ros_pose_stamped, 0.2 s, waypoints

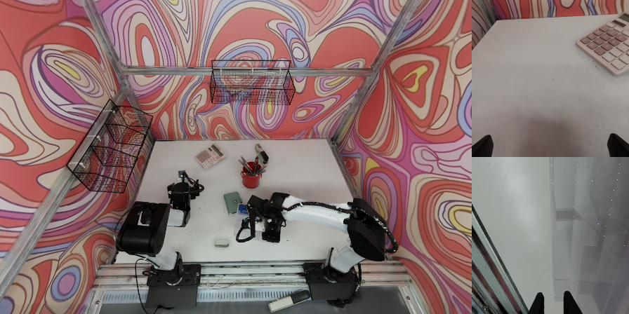R 123 -74 68, -11 -3 -99, 97 -22 -10, 17. L 374 313 74, 88 21 -43, 17 -98 -11, 90. Camera -124 74 888, 63 -1 -77, -2 -100 1
right_pose: {position: {x: 0.1231, y: -0.0743, z: 0.0684}, orientation: {x: -0.779, y: -0.624, z: 0.052, w: 0.022}}
right_gripper: {position: 0.0166}
left_pose: {position: {x: 0.3742, y: 0.3125, z: 0.0744}, orientation: {x: -0.843, y: -0.044, z: -0.527, w: 0.094}}
left_gripper: {position: 0.0902}

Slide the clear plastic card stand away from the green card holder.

right_pose: {position: {x: 0.1217, y: -0.0640, z: 0.0536}, orientation: {x: -0.781, y: -0.622, z: 0.039, w: 0.043}}
right_gripper: {position: 0.0164}
